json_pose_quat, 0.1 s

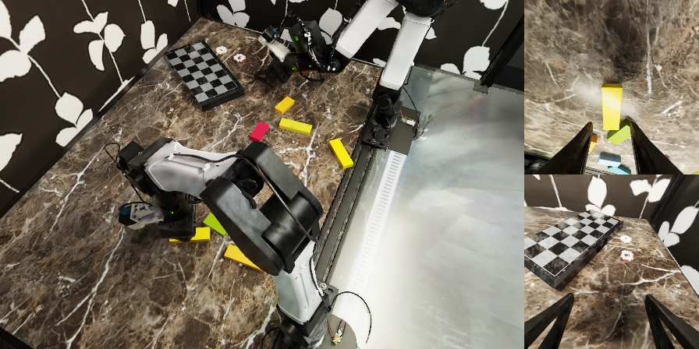R 377 -322 61, 87 -12 -48, -8 -99 11, 93. L 313 233 52, -1 -1 -100, 49 -87 0, 50. Camera 27 455 740, 24 -51 -83, -91 -42 0
{"right": {"position": [0.377, -0.322, 0.061], "rotation": [0.067, 0.861, -0.009, 0.504], "gripper": 0.093}, "left": {"position": [0.313, 0.233, 0.052], "rotation": [0.002, 0.967, 0.254, -0.007], "gripper": 0.050}}

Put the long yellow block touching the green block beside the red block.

{"left": {"position": [0.313, 0.233, 0.048], "rotation": [0.002, 0.967, 0.255, -0.008]}}
